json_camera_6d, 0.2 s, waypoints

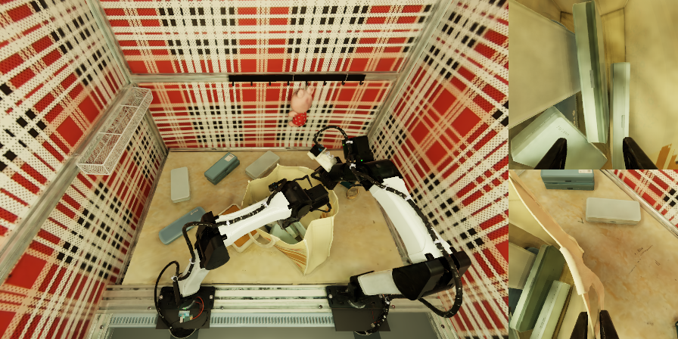R 223 18 751, -47 8 88, 66 -63 41, 9. L 118 171 766, -2 32 95, 86 -48 18, 44. Camera 886, -1 -63 -77
{"right": {"position": [0.223, 0.018, 0.751], "rotation": [-0.582, -0.775, -0.247, 0.661, -0.627, 0.412], "gripper": 0.009}, "left": {"position": [0.118, 0.171, 0.766], "rotation": [-0.509, -0.818, 0.270, 0.861, -0.476, 0.179], "gripper": 0.044}}

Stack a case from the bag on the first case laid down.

{"right": {"position": [0.222, 0.018, 0.752], "rotation": [-0.581, -0.776, -0.247, 0.661, -0.626, 0.413], "gripper": 0.000}, "left": {"position": [0.120, 0.187, 0.783], "rotation": [-0.544, -0.787, 0.291, 0.837, -0.485, 0.253], "gripper": 0.043}}
